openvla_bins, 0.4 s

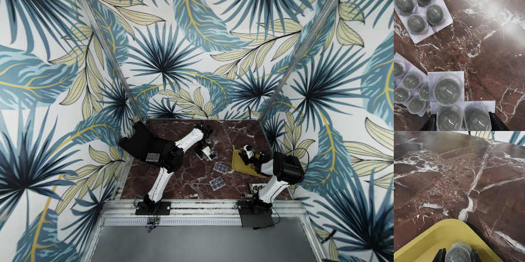R 343 174 970, -52 -33 78, 82 -45 36, 23. L 48 174 906, 13 77 63, -77 48 -42, 50. Camera 900, 2 -62 -78

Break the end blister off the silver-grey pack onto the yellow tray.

128 133 134 127 128 128 54 128 128 128 128 128 128 128
